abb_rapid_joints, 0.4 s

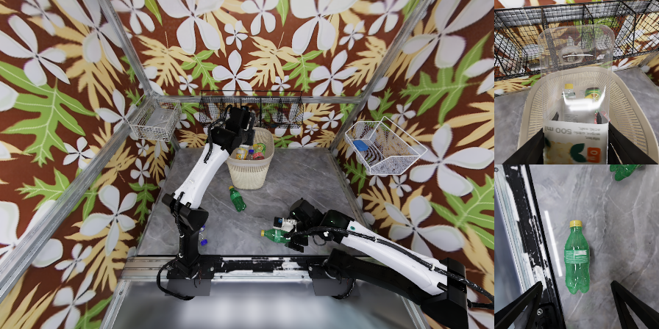R joints 48 59 43 -53 -12 -28, 121 -115 108, 8 38 -92, 98 -21 0, 95. L joints -31 115 137 -57 -13 -10, 481 70 356, 79 -19 -58, -23 -97 0, 56. Camera -48 64 797, 63 0 -78, 0 -100 0
T_ROB_R: MoveAbsJ [47.8,59.1,43.4,-53.5,-11.8,-27.9], vmax, fine, tool0;
T_ROB_R: g_MoveTo 94.9;
T_ROB_L: MoveAbsJ [-30.7,115.5,136.7,-56.8,-13.1,-10.3], vmax, fine, tool0;
T_ROB_L: g_MoveTo 55.6;

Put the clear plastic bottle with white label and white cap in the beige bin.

T_ROB_L: MoveAbsJ [-31.8,117.1,137.7,-54.5,-16.0,-13.2], vmax, fine, tool0;
T_ROB_L: g_MoveTo 15.2;
